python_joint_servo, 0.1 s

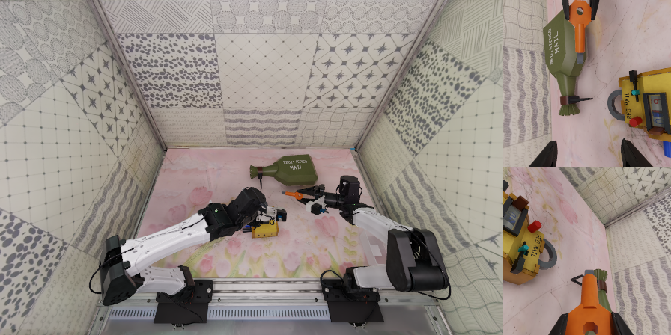R joints 3 80 36 11 -65 -87, 307 -138 172, 32 92 -23, 59 0 81, 33. L joints -59 71 61 -31 -20 55, 236 24 232, 64 -45 -63, -68 5 -73, 51. Camera -128 62 882, 63 0 -77, 0 -100 0
right.servo_j([0.053, 1.393, 0.631, 0.186, -1.126, -1.526])
right.gripper.move(0.033)
left.servo_j([-1.032, 1.246, 1.073, -0.539, -0.345, 0.952])
left.gripper.move(0.051)

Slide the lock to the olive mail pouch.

right.servo_j([-0.012, 1.433, 0.639, 0.123, -1.206, -1.706])
right.gripper.move(0.000)
left.servo_j([-0.991, 1.349, 1.207, -0.739, -0.228, 0.878])
left.gripper.move(0.052)
